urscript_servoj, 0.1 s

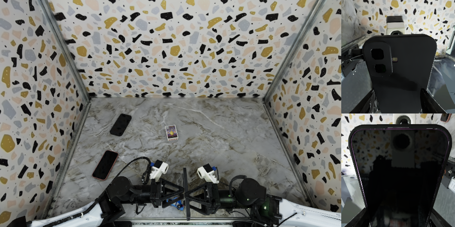R joints 69 41 18 22 -22 91, 49 -4 254, 0 100 -1, -1 -1 -100, 74. L joints -56 43 10 39 34 -93, 70 23 247, -1 -100 9, -1 9 100, 60. Camera -138 62 889, 65 -1 -76, 0 -100 1
servoj([1.1995, 0.7151, 0.3171, 0.3837, -0.3852, 1.5892]) # right
rq_move(51) # right
servoj([-0.9822, 0.7450, 0.1769, 0.6753, 0.5875, -1.6303]) # left
rq_move(91) # left

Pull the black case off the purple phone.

servoj([1.1987, 0.7109, 0.3117, 0.3735, -0.3851, 1.5884]) # right
rq_move(82) # right
servoj([-0.9852, 0.7440, 0.1746, 0.6693, 0.5765, -1.6316]) # left
rq_move(89) # left
